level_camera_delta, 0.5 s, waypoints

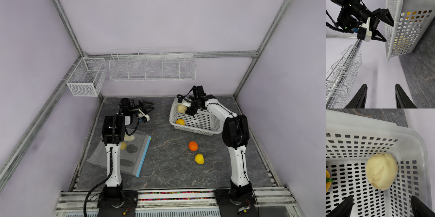R 181 782 666, -32 82 48, 29 -39 87, 87. L -72 747 647, 97 0 25, 0 100 0, 43. Camera 886, 0 77 64, 100 0 0

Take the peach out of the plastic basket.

R476538518518509495501 L500500500500500500501
